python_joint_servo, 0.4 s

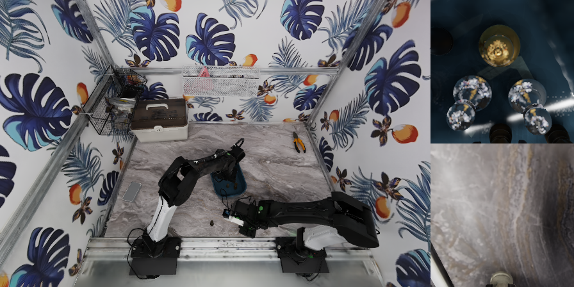R joints 72 82 38 -34 1 0, 83 -70 24, 7 18 -98, 94 -34 0, 11. L joints -46 123 90 -47 -6 -29, 326 -3 32, 19 -6 -98, -28 -96 0, 28. Camera -127 58 887, 62 0 -78, 0 -100 0
right.servo_j([1.248, 1.436, 0.655, -0.595, 0.017, 0.009])
right.gripper.move(0.011)
left.servo_j([-0.805, 2.143, 1.579, -0.818, -0.103, -0.506])
left.gripper.move(0.028)

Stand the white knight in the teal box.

right.servo_j([1.097, 1.329, 0.859, -0.899, -0.036, -0.276])
right.gripper.move(0.007)
left.servo_j([-0.786, 2.068, 1.731, -1.049, -0.096, -0.470])
